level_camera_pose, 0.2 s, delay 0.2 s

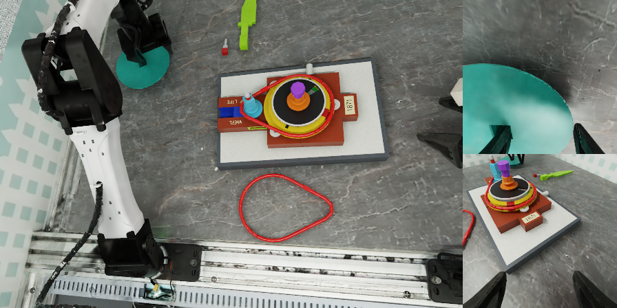R 236 601 244, -71 47 52, 59 1 80, 71. L -323 679 500, -1 100 0, 95 1 33, 60. Camera 712, -19 93 32, 98 20 0
R559650311429547552559501580071 L419670375499600500595501533060

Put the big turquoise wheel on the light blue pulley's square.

R559650311429547552559501580072 L421664373499600500595501532054
